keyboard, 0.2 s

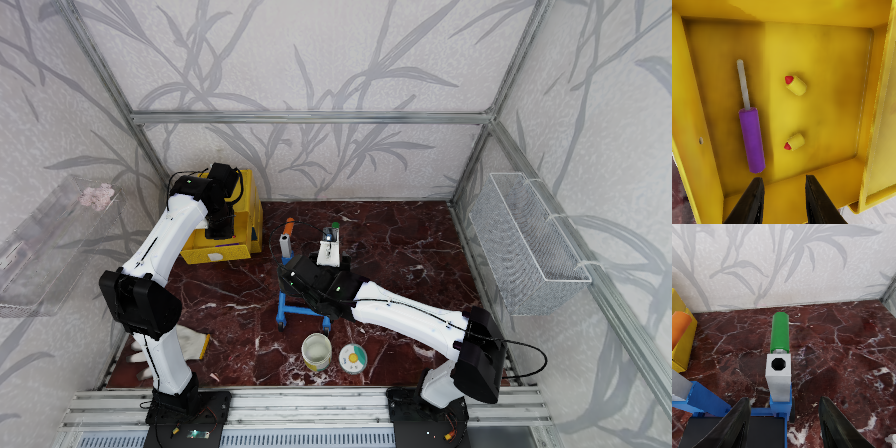R -3 642 423, 11 43 90, 99 -2 -12, 53. L -317 670 524, -19 94 30, -10 -32 94, 30. Camera 903, 1 77 64, 100 -1 0

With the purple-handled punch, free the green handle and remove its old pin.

R> x1 L> w1 x1
